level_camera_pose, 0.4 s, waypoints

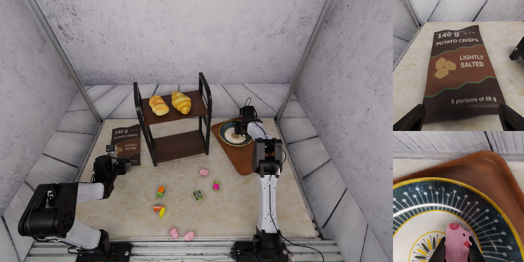R 258 846 756, -1 81 59, 100 -1 2, 20. L -396 800 515, -12 48 87, 99 4 11, 87. Camera 886, -1 75 66, 100 1 0
R564712439499581559600499502020 L401700379488548587599504511087

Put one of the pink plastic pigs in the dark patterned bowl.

R564712440498580560600500503017
